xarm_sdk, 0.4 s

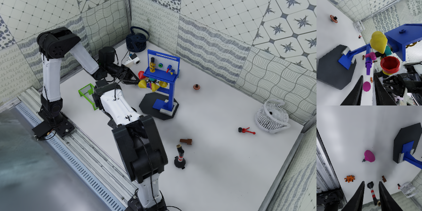R 166 -34 132, 32 -5 -95, 95 7 32, 28. L 359 116 132, 19 -98 -5, -40 -12 91, 23. Camera -112 -423 856, 46 40 -79, 66 -75 0
right.set_servo_cartesian([166.3, -33.7, 131.9, 161.5, 4.2, 92.7])
right.set_gripper_position(269)
left.set_servo_cartesian([359.2, 116.3, 131.5, 93.4, -24.3, 9.3])
left.set_gripper_position(222)

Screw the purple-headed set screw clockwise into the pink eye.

right.set_servo_cartesian([173.2, -27.6, 120.6, 158.3, -0.8, 115.8])
left.set_servo_cartesian([359.3, 116.2, 131.6, 93.4, -24.3, 9.3])
left.set_gripper_position(220)
